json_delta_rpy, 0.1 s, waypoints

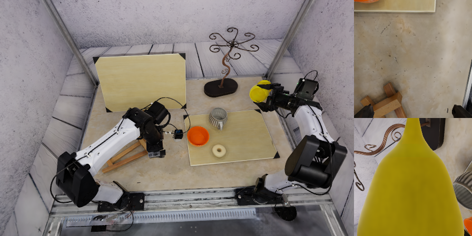R 394 -335 246, 72 56 -40, -53 7 -85, 74. L 192 118 159, 2 -23 -97, -100 -8 0, 79. Camera -149 44 891, 56 0 -83, -4 -100 -2

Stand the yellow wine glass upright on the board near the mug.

{"right": {"position": {"x": -23.3, "y": 19.0, "z": 5.5}, "rotation": {"roll": 10.1, "pitch": 8.4, "yaw": 0.7}, "grip": 0.72}, "left": {"position": {"x": -0.1, "y": -0.2, "z": 0.3}, "rotation": {"roll": -0.3, "pitch": -0.2, "yaw": -0.4}}}
